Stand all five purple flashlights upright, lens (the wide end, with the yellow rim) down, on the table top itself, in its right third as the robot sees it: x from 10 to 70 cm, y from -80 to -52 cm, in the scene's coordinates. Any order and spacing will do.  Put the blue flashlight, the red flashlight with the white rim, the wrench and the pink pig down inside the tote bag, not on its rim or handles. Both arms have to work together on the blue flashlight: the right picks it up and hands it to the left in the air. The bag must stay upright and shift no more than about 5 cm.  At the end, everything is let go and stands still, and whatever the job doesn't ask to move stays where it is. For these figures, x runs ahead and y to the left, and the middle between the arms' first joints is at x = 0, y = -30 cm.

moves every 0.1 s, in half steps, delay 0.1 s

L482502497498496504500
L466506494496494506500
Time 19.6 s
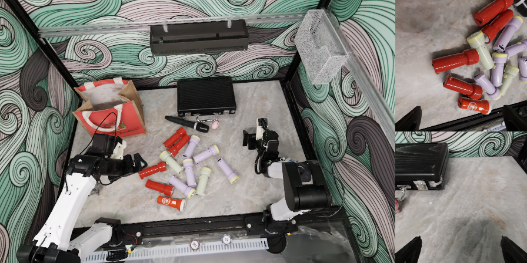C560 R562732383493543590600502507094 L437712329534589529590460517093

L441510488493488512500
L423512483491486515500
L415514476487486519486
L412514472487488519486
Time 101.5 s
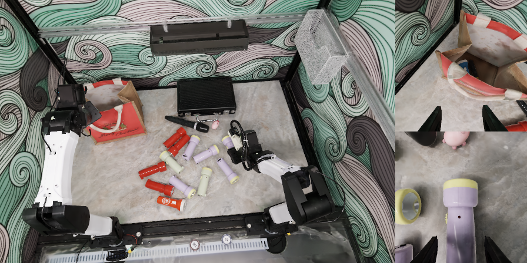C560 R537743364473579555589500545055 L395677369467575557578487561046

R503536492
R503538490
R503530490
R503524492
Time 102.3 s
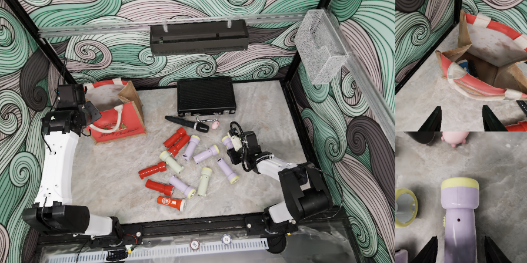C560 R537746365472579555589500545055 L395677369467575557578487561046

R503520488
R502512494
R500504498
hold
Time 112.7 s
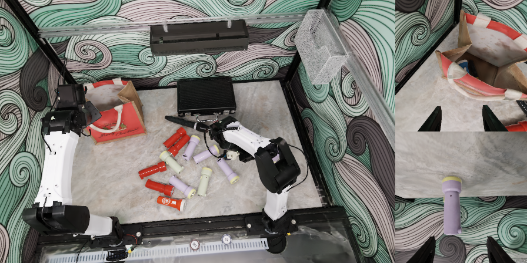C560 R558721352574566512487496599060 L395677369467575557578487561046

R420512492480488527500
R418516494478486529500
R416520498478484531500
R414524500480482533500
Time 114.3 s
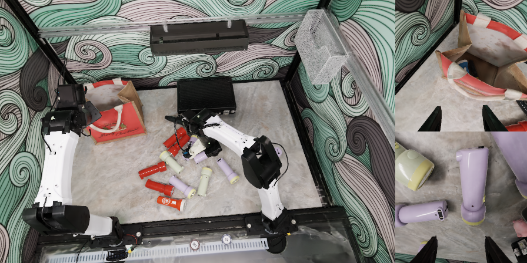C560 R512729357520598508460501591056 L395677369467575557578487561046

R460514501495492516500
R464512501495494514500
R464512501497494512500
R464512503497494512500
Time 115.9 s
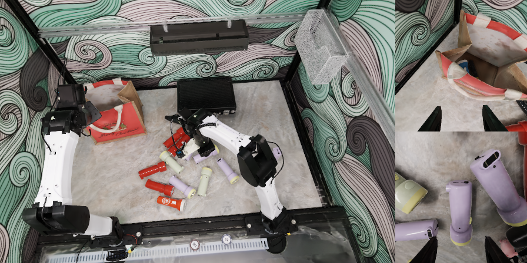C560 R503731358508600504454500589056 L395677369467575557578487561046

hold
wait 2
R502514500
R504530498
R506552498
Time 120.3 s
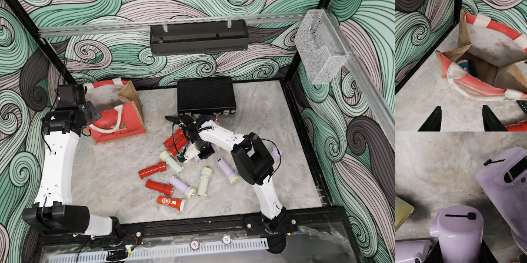C560 R504742359507600503455500589036 L395677369467575557578487561046

R544418559515526543490
R540436559515526547490
R530448562517524549490
R525452566518524551490
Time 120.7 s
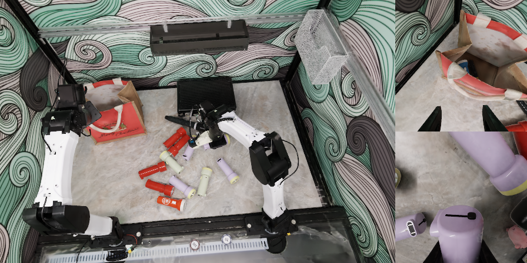C560 R515734367492599506471492595036 L395677369467575557578487561046

R521450572522524554490
R521446574526522556490
R521442578528524556490
R521440578528524556490
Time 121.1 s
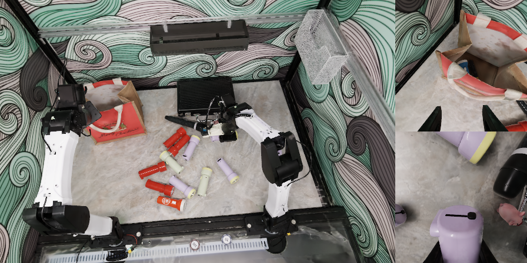C560 R523734376475596513489484598036 L395677369467575557578487561046

R520438580528524556490
R520436582530524556490
R522434582530526554490
R524432582532526554490
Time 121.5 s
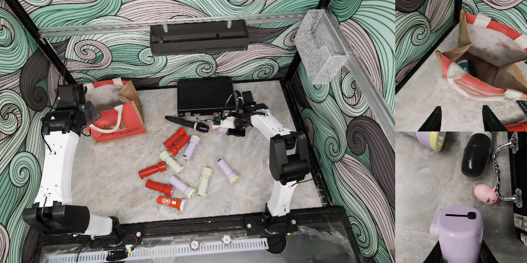C560 R531733385459588523508478597036 L395677369467575557578487561046

R526430582532526554490
R530432582532526556490
R532432584532526556490
R534436585532524554490
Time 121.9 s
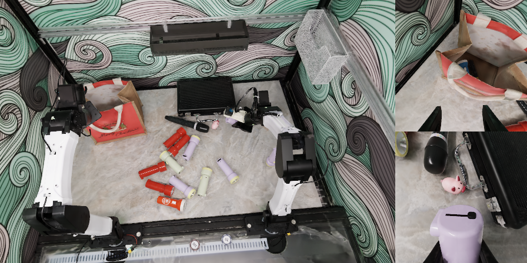C560 R539730395447575538530474592036 L395677369467575557578487561046

R534442583530522554490
R536446581528522554490
R541446579528522554490
R543440579530522552490
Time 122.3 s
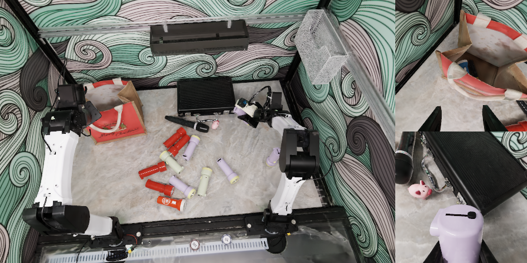C560 R548729405439559553549476584036 L395677369467575557578487561046

R547436579530522552490
R549434578532522552490
R551434576532522552490
R553434572533522550490
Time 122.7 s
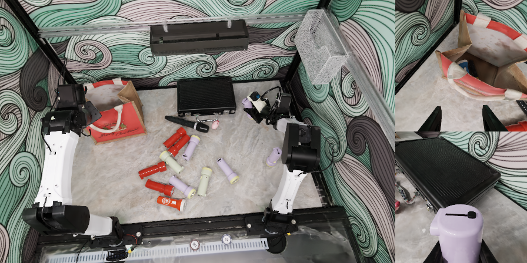C560 R557729416437541566567484573036 L395677369467575557578487561046

R555434570535520549490
R557438568537520549490
R556436566537520545490
R542426553538514533490
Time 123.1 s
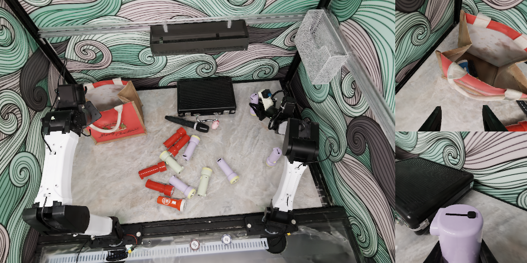C560 R566732425440524577579498562036 L395677369467575557578487561046

R529438538533510522490
R522452528529506514490
R518460523527506510490
R519464517524506508490
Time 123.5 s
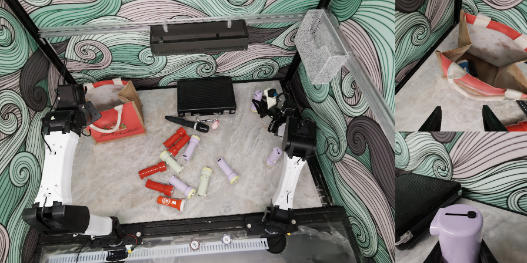C560 R569732430442511581582505557036 L395677369467575557578487561046

R515472511520504503490
R513478509516504501490
R512482507514502501490
R510486507512502501490
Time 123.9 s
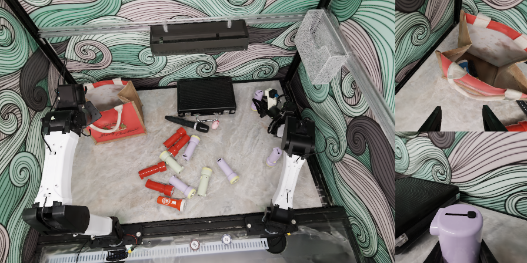C560 R570732431443506582582503557036 L395677369467575557578487561046

R510492507510502501490
R510498505510502501490
R510500505508502501490
R510500503506502502490
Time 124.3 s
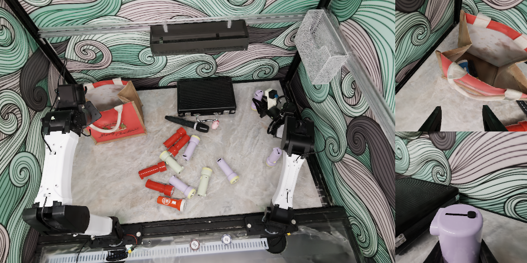C560 R570732431443504582582501557036 L395677369467575557578487561046

R510498503
R510500503
R510500503
R510500503
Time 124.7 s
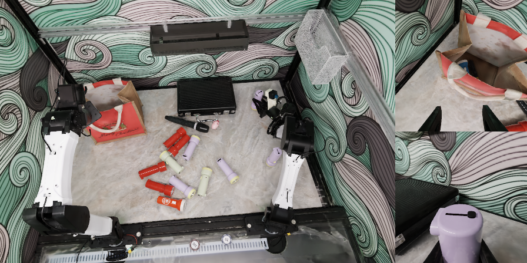C560 R570732431443503582582501557036 L395677369467575557578487561046

R508500501
R508500501
R506500500
R506500500
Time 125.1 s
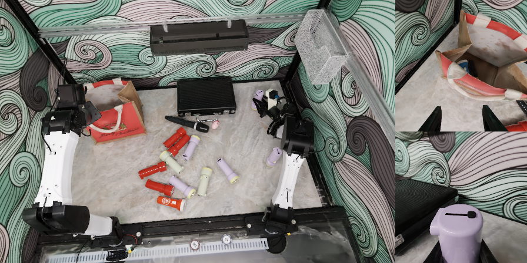C560 R570732432443501582582501557036 L395677369467575557578487561046

hold
hold
hold
hold
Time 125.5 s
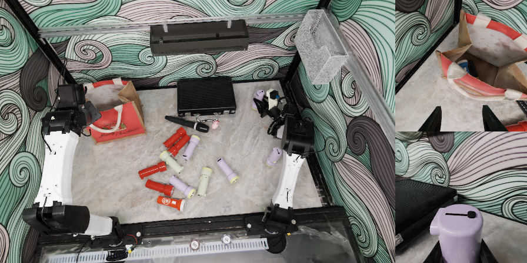C560 R571732432443501582582501557036 L395677369467575557578487561046

R500500500498502500526
R500500500498502500526
R500500500500502500523
R496492500
R494488500
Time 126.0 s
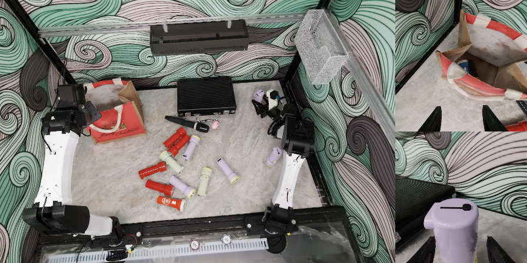C560 R572734432444503583583503556060 L395677369467575557578487561046

R494488498
R503478486
R510466475
R523448459
R535416452510498497500
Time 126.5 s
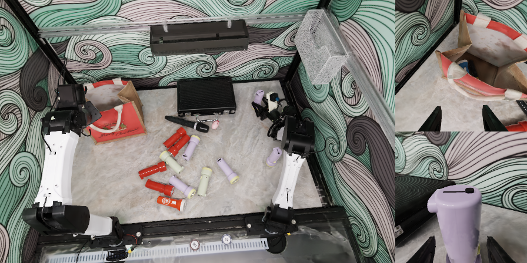C560 R572737429445506583584506555060 L395677369467575557578487561046

R532392444511496493500
R521390435505496488500
R491416425491494483500
R470446420479494481500
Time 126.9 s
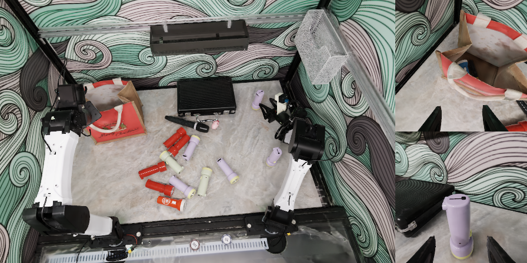C560 R578727420447507585585505552060 L395677369467575557578487561046

R453474421469496478500
R447494420462498475500
R441510422458498473500
R437516421454498473500
